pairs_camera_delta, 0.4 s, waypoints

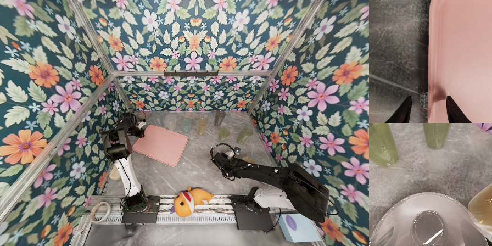R 308 244 763, 44 -6 90, 81 46 -37, 79. L -360 100 927, 9 44 89, 93 27 -23, 45. Camera 803, 0 -63 -78

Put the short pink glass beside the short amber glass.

R: position x=+2 y=+4 z=+0 rotation rx=-1.4 ry=+0.1 rz=-0.2 grip=-13 | L: rotation rx=+0.0 ry=+0.0 rz=+0.1 grip=-1
